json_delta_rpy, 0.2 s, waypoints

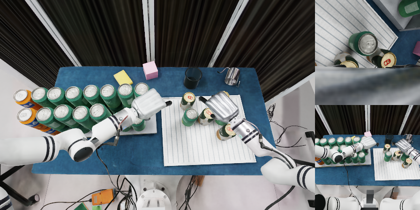R 456 -221 202, 16 36 -92, 69 63 37, 75, tips -27 81 134, -36 142 143, -42 84 99, -60 84 95, -65 80 62. L 424 -14 238, -4 -33 -94, 50 -82 26, 86, tips 19 76 138, 31 149 143, 34 83 89, 46 79 72, 62 74 65. Camera 198 -12 861, 38 0 -93, 1 -100 0

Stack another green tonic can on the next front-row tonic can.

{"right": {"position": {"x": 1.7, "y": -36.1, "z": -11.0}, "rotation": {"roll": -0.9, "pitch": 1.3, "yaw": 0.0}, "grip": 0.82, "thumb": {"thumb_x": 0.2, "thumb_y": 0.7, "thumb_z": -0.5}, "index": {"index_x": 0.0, "index_y": -0.3, "index_z": 0.0}, "middle": {"middle_x": 0.0, "middle_y": 0.0, "middle_z": -0.1}, "ring": {"ring_x": 0.1, "ring_y": -0.1, "ring_z": -0.1}}, "left": {"position": {"x": 6.2, "y": -26.8, "z": -12.0}, "rotation": {"roll": -0.4, "pitch": 0.4, "yaw": -0.7}, "grip": 0.92, "thumb": {"thumb_x": -0.1, "thumb_y": 0.8, "thumb_z": -0.5}, "index": {"index_x": 0.1, "index_y": -0.7, "index_z": 0.1}}}
